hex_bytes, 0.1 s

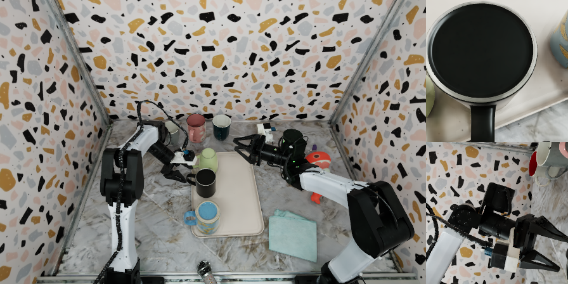R 93 633 516, -90 11 41, 15 99 8, 47. L -92 786 495, 66 71 -24, -31 -3 -95, 64. Camera 882, 1 77 64, 100 -1 0

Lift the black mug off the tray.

8008008008008008007E97EC80183480080080055D
